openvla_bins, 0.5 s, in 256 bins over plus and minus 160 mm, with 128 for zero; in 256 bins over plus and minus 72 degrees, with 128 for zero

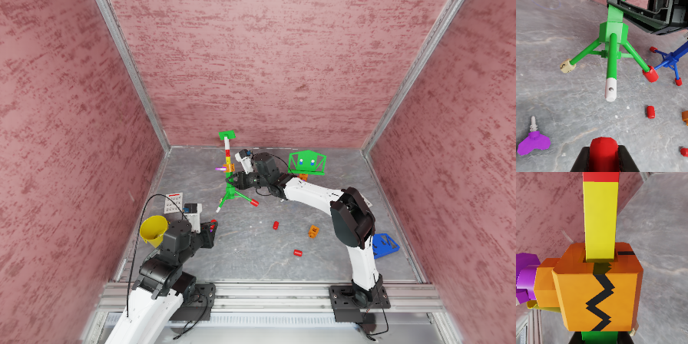R -112 31 830, -90 2 44, 44 -10 89, 20. L -161 187 727, 37 -27 89, 91 -11 -41, 22. Camera 863, 3 -63 -78

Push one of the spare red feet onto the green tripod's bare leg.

127 129 128 128 127 128 2 124 127 130 130 127 128 0
